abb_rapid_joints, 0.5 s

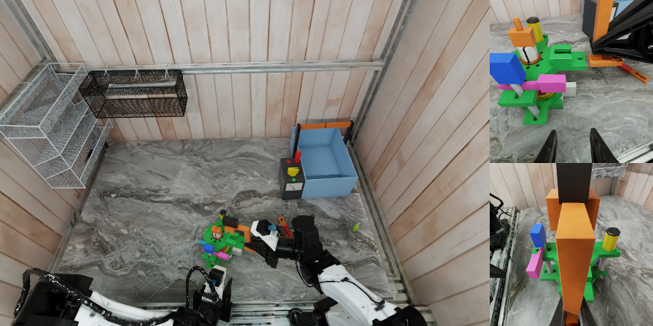R joints 21 56 14 16 -47 -18, 201 -94 142, 30 91 -30, 94 -32 -5, 12. L joints -98 94 48 -22 -63 -67, 103 -19 114, 86 -30 -42, -33 -95 0, 32. Camera -115 -96 903, 63 1 -78, -2 -100 -3
T_ROB_R: MoveAbsJ [21.3,56.3,14.5,15.9,-47.5,-17.8], vmax, fine, tool0;
T_ROB_R: g_MoveTo 11.9;
T_ROB_L: MoveAbsJ [-98.2,94.0,47.6,-22.4,-63.4,-66.6], vmax, fine, tool0;
T_ROB_L: g_MoveTo 31.7;

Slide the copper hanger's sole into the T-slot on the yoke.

T_ROB_R: MoveAbsJ [23.6,58.8,14.7,23.6,-45.1,-15.7], vmax, fine, tool0;
T_ROB_R: g_MoveTo 0.0;
T_ROB_L: MoveAbsJ [-98.2,94.0,47.6,-22.3,-63.4,-66.6], vmax, fine, tool0;
T_ROB_L: g_MoveTo 32.3;
